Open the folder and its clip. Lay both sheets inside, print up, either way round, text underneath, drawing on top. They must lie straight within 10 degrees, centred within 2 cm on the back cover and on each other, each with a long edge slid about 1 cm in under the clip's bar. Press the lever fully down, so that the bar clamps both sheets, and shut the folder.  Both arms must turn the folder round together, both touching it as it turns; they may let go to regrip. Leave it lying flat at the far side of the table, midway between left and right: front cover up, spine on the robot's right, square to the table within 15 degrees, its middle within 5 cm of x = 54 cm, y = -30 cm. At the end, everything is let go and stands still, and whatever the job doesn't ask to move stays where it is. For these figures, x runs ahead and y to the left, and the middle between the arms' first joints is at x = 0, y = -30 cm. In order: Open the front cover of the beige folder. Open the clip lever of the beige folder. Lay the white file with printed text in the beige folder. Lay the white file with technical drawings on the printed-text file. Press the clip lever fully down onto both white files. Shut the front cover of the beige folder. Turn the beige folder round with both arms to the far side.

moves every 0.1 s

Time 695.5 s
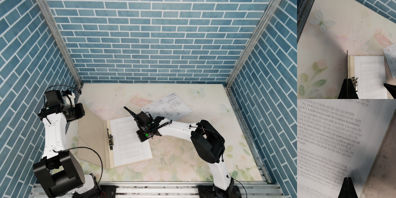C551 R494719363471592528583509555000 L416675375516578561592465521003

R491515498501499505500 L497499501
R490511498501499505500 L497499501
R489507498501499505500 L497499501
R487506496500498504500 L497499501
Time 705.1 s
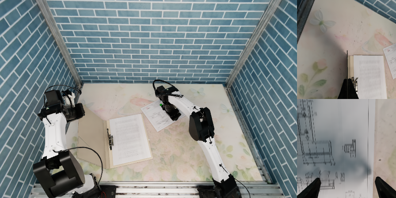C551 R543720400529595514552497414084 L416675375516578561592465521003

R501522496498499501500 L497500501
R502521492496499500500 L497500501
R503523487494499500500 L497500501
R504527481492499499500 L497500501
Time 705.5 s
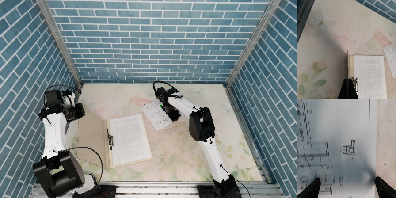C551 R544722401529594517551499414084 L416675375516578561592465521003

R505530478490499499500 L497500501
R505529478489499499500 L497500501
R506531476487499498500 L497500501
R506533474486499498500 L497500501
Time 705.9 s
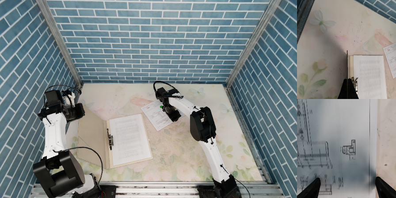C551 R544722401529594518551501414084 L416675375516578561592465521003

R507536472486499497500 L497500501
R507538471485499497500 L497500501
R507540469484499497500 L497500501
R507541468483499498500 L497500501
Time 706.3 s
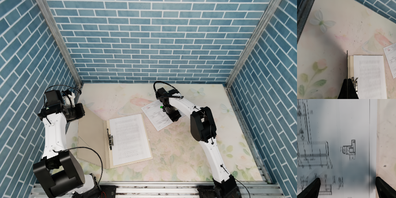C551 R544722401529594519551501414084 L416675375516578561592465521003

R507541468483499498500 L497500501
R506541469483499498500 L497500501
R505541469483499498500 L497500501
R505541469482499498500 L497500501
R505541469482499498500 L497500501
R505541469482499498500 L497500501
R505541469482499498500 L497499501
R505541469482499498500 L497500501
R505541468483499499500 L497499501
R505542468484499499500 L497499501
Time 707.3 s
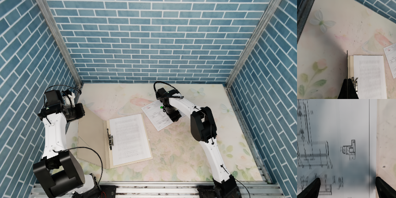C551 R545722401530593519551501414084 L416675375516578561592465521003

R505542468484499499500 L497500501
R504541469484499499500 L497499501
R503541469483499500500 L497500501
R503541469483499500500 L497500501
R504541469483499500500 L497500501
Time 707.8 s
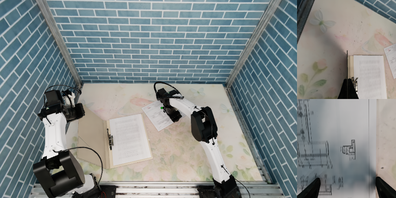C551 R545722400531593520551502414084 L416675375516578561592465521003

R503541469483499500500 L497499501
R503541469483499500500 L497500501
R502541469483499500500 L497500501
R503541469483499500460 L497500501
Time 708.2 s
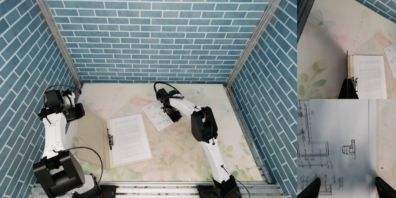C551 R546722400531593520551502414076 L416675375516578561592465521003

R503541470483499500460 L497499501
R503542469483499500460 L497500501
R501543467481498501460 L497500501
R500542468482498501463 L497499501
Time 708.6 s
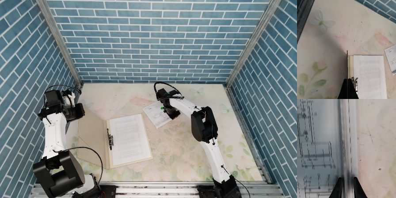C551 R546722400532592520551501414010 L416675375516578561592465521003

R499541470483498502483 L497500501
R499541470483499502500 L497499501
R499541470483499502500 L497500501
R499541470483499502500 L497500501
R499541470483499502499 L497500501
R499542471483499502499 L497499501
R499541470483499502499 L497500501
R499541470483500502499 L497500501
R499541470483500502499 L497500501
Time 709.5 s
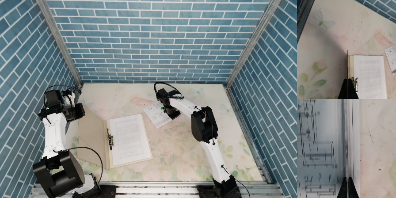C551 R546722400532592520552501415002 L416675375516578561592465521003

R499541471483500502499 L497500501
R499541470483499502499 L497500501
R499541470483499502499 L497500501
R499529477486499503499 L497499501
R500517484489500504499 L497500501
R500506489492499504499 L497500501
R500495493494499505499 L497500501
R499484495495499505499 L497500501
R497475497496499506499 L497499501
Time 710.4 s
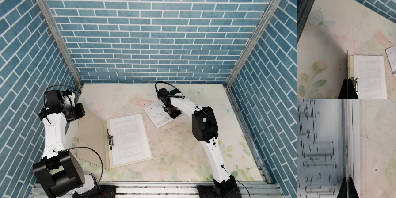C551 R547720400531593518551499414002 L416675375516578561592465521003

R496464497497498505499 L497500501
R496457497498498504499 L497500501
R498450495497498503499 L497500501
R499446493497498502499 L497499501
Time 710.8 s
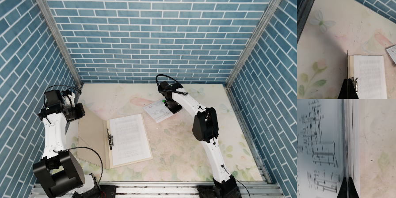C551 R546706402528594521551504414002 L416675375516578561592465521003

R501463490496498501499 L497499501
R503488487493498499499 L497500501
R504506485491498498499 L497500501
R501507490493498499499 L497500501
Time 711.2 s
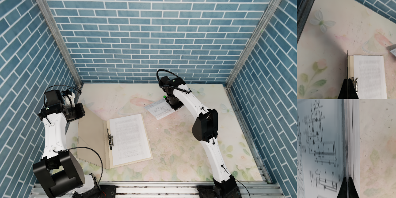C551 R547700400528594519551501414002 L416675375516578561592465521003

R499504495496498501499 L497499501
R498502497497498502499 L497499501
R498501498 L497500501
L497500501
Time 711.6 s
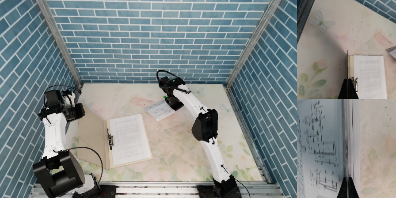C551 R546700399527595517553500415002 L416675375516578561592465521003

L497500501
L497500501
L497500501
L497499501
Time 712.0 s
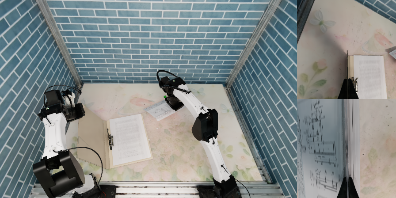C551 R546700399527595516553499415002 L416675375516578561592465521003

L497500501
R491496493501493500499 L497500501
R482492485501484500499 L498499501
R475486479501477500499 L497499501
R465472481505473503499 L497499501
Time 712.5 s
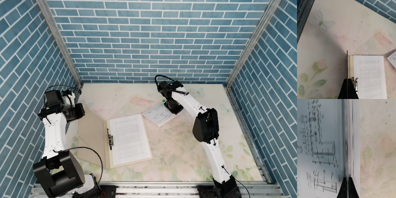C551 R544704393528595513563492423002 L416675375516578561592465521003

R460465483508471505499 L497499501
R463468483507471505499 L497499501
R466476482505471504499 L497499501
R467481483505471504499 L497499501
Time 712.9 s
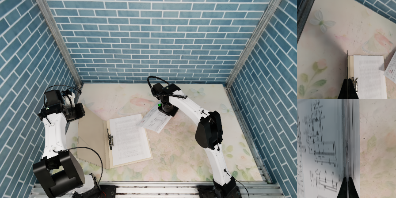C551 R534698386521595522583494444002 L416675375516578561592465521003

R467485482504471504499 L497499501
R465485481505471505499 L497499501
R464485482505471506499 L497499501
R464486482505471506499 L497499501
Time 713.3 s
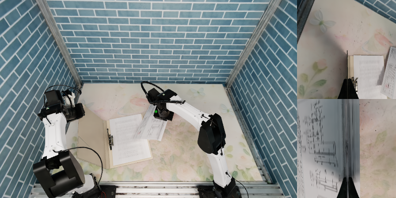C551 R526698379515596525595493470002 L416675375516578561592465521003

R464486483505471506499 L497499501
R464486482505471506499 L497499501
R464486481505471506499 L497499501
R463486481504471506499 L497499501
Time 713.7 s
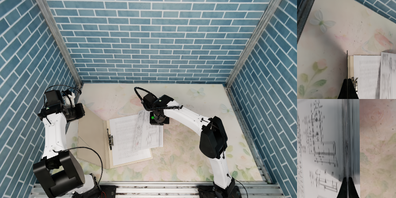C551 R518699372507596527600493497002 L416675375516578561592465521003

R461488483504474506499 L497499501
R459491484504478506499 L497499501
R459498486504484506499 L497499501
R459505489504489506499 L497499501
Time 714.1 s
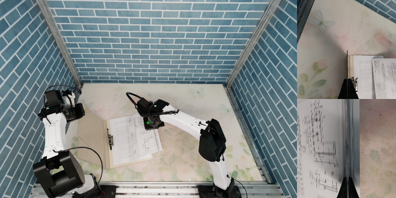C551 R508699366500596528598495518002 L416675375516578561592465521003

R464514494503494505499 L497499501
R469523498503497505499 L497499501
R477528501503499505499 L497499501
R483529502503500505499 L497499501
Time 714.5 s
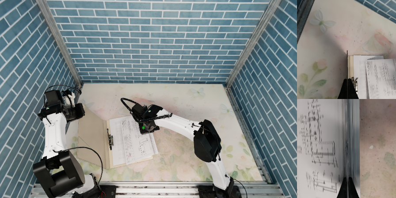C551 R503706365498596528597495522002 L416675375516578561592465521003

R487529502503500505499 L497499501
R488529503503500505499 L498499501
R486524502503500505499 L497499501
R483520502503500505499 L497499501
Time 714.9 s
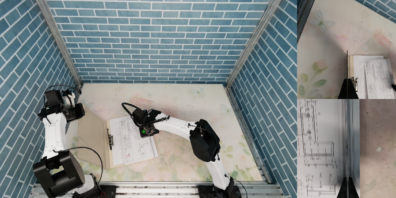C551 R503714365498596528597495522002 L416675375516578561592465521003

R479514501503500505499 L497499501
R477511498502500504499 L497499501
R475507497502500504499 L497499501
R474502497502500504499 L497499501
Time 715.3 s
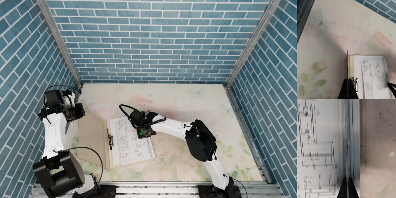C551 R498718365496596529597497523002 L416675375516578561592465521003

R477502496501501503499 L497499501
R480501495 L497499501
R482500495 L497499501
R483500494 L497499501
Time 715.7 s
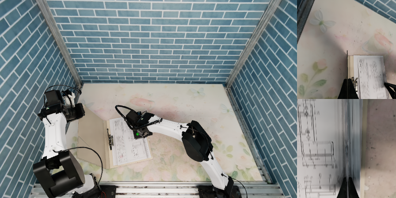C551 R493718364495595530597498523002 L416675375516578561592465521003

R484500494 L497499501
R484500495 L497499501
R487500496 L497499501
R488500496 L497499501
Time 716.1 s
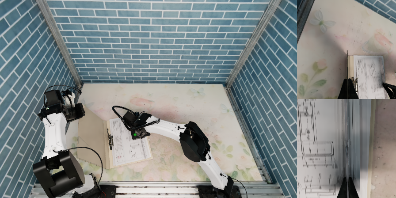C551 R490718364495595529597498523002 L416675375516578561592465521003

R487501495 L497499501
R487501496 L497499501
R489501496 L498499501
R492501497 L497500501
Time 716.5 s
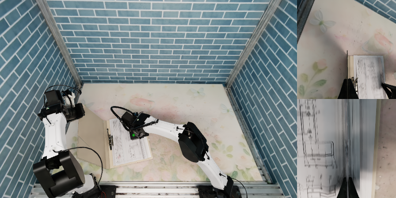C551 R488718363495595529597499522002 L416675375516578561592465521003

R493500497 L497499501
R493500497 L497499501
R493501497 L497499501
R494501498 L497499501
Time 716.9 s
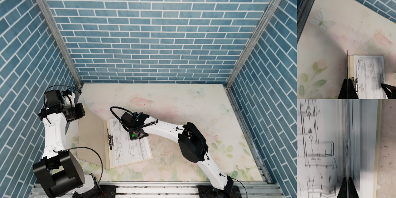C551 R488718363495595530598499522002 L416675375516578561592465521003

R496500499 L497499501
R497500500 L497499501
L497499501
L497499501
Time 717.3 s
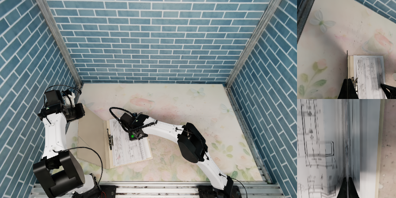C551 R487718362495595530598499522002 L416675375516578561592465520003

L497499501
L497500501
R505500503 L497499501
R509500505 L497499501
R513500507 L497499501
R516500506 L497499501
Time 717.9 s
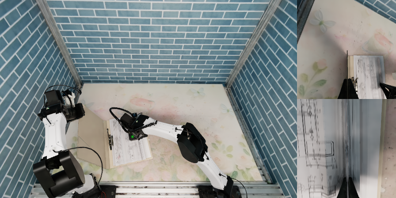C551 R487719363493595532598499522002 L416675375516578561592465520003

R517497504 L497499501
R519495504 L497499501
R519494503 L498499501
R519494502 L498499501
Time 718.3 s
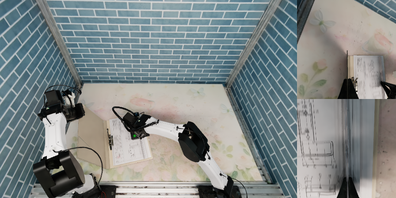C551 R489720365494594532598499522002 L416675375516578561592465520003

R517493501 L498499501
R514493499 L498499501
R512493498 L498499501
R510493497 L498499501
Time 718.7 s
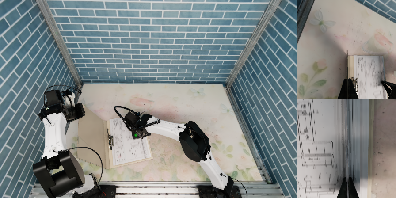C551 R491720366494594532598499522002 L416675375516578561592465520003

R510492497 L498499501
R510492497 L497499501
R508493497 L498499501
R505494498 L498499501
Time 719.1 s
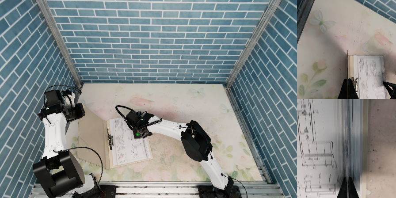C551 R493719365494595530598499522002 L416675375516578561592465520003

R501495499 L498499501
R499496500 L498499501
R498497501 L498500501
R498497502 L498499501
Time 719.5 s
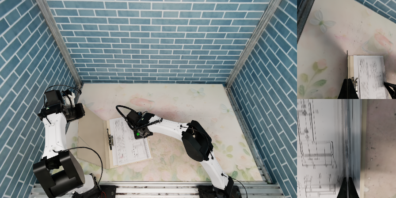C551 R494719365494595529597499522002 L416675375516578561592465520003

R498498502 L498499501
R498498502 L498499501
R498498502 L498499501
R499498501 L498499501
R499498501 L498499501
R499498501 L498499501
L498499501
L498499501
L498499501
R498501503505500501499 L498499501
R496502505508500502499 L498499501
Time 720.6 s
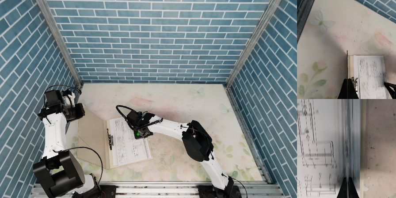C551 R494719365494595530597499522002 L416675375516578561592465520003

R496501506508500502499 L498499501
R494499508506500502499 L498499501
R493498506505500502499 L498499501
R494498504504500501499 L498499501
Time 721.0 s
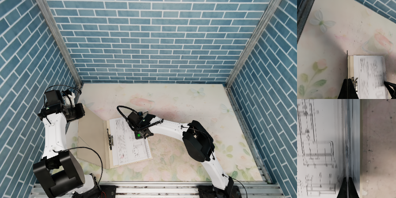C551 R494719366494594533598499522002 L416675375516578561592465520003

R495498503503500501499 L498499501
R495499502 L498499501
R495499502 L498499501
R496499501 L498499501
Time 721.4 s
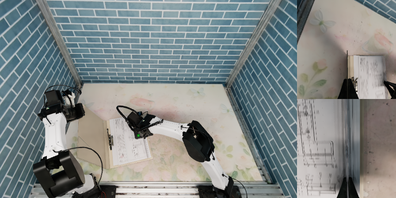C551 R494719366493593535598499522002 L416675375516578561592465520003

R498500501 L497499501
L498499501
L498499501
L498500501
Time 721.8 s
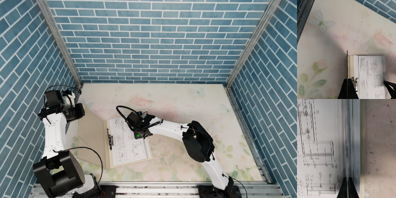C551 R493719366493593536598499522002 L416675375516578561592465520003

L498499501
R497501500 L498499501
R495501499 L498499501
R492501498 L498499501
R492503497 L498499501
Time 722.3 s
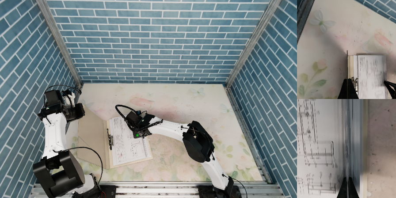C551 R491716367491592537597501522002 L416675375516578561592465520003

R494507496 L498499501
R496512495498501496499 L498500501
R497516495497501496499 L498499501
R496518494497501495499 L498499501
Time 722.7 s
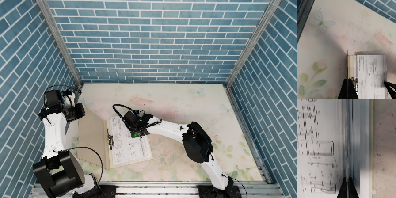C551 R488715367490592538597502523002 L416675375516578561592465520003

R497518494497501496499 L497499501
R497517494497501496499 L498499501
R497517494497501496499 L498499501
R496517495497501496499 L498499501
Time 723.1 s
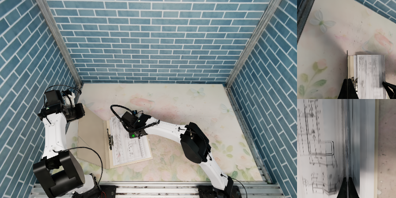C551 R485715366489592538597502523002 L416675375516578561592465520003

R499517495497501496499 L498499501
R502517496497501495499 L498499501
R504517496497501495499 L498499501
R504517497497501496499 L497499501
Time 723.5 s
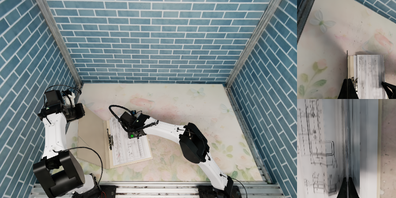C551 R484715366490592538597502522002 L416675375516578561592465520003

R505517496497500496499 L498499501
R505517496497500496499 L498499501
R504516496497500496499 L498499501
R504512497498500497499 L498499501
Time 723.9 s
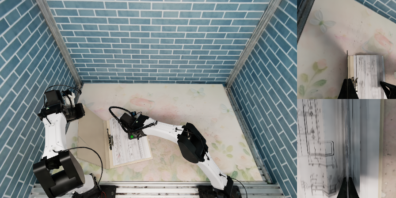C551 R485718365492593537597499522002 L416675375516578561592465520003

R502506498 L498499501
L498499501
L498499501
L498499501
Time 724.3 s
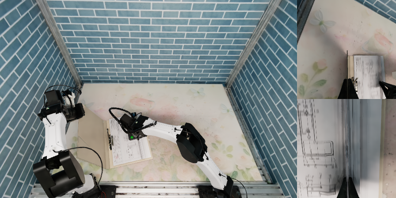C551 R486719365493593536597498522002 L416675375516578561592465520003

L498499501
L498499501
L498499501
L498499501
L498500501
L498499501
R500499499500500500540 L498499501
R500498499500500500540 L498499501
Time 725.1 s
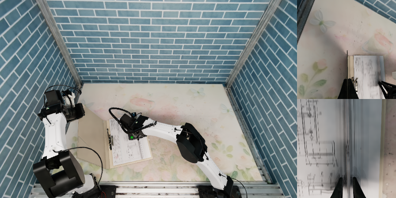C551 R486719365493593536597498522027 L416675375516578561592466520003

R500498499500500500540 L498499501
R501498500500500500517 L498499501
R501497501500500500509 L498499501
R501496500 L498499501
